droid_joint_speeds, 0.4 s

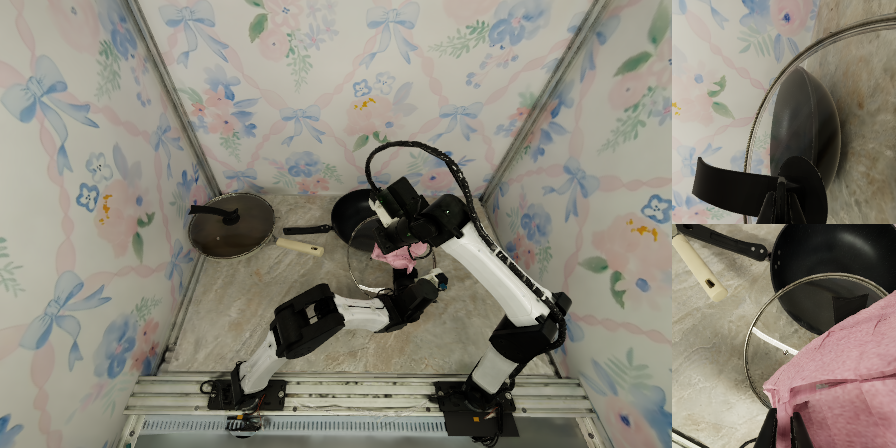R joints 44 101 120 -79 10 13, 310 -50 301, 47 21 -86, 46 -89 3, 9. L joints -68 124 80 24 -61 64, 335 -134 150, 98 -11 -19, -20 -14 -97, 6. Camera -118 78 882, 63 -1 -77, 1 -100 1

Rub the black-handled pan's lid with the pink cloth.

[0.39, 0.12, -0.05, 0.03, 0.41, 0.75, 1.00, 0.00, 0.00, 0.00, 0.00, 0.00, 0.00, 1.00]
